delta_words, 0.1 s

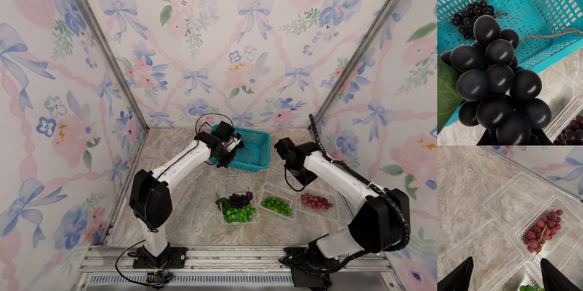R 378 636 351, 55 81 20, 45 -8 -89, 74. L 41 624 428, 31 89 35, 72 2 -69, 27. Camera 797, 0 78 63, 100 0 0

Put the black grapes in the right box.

R left 16 up 10 away 27 ccw 10 tipright 1 open 1 L right 5 up 14 near 52 tipaway 1 cw 11 tipright 2 close 11
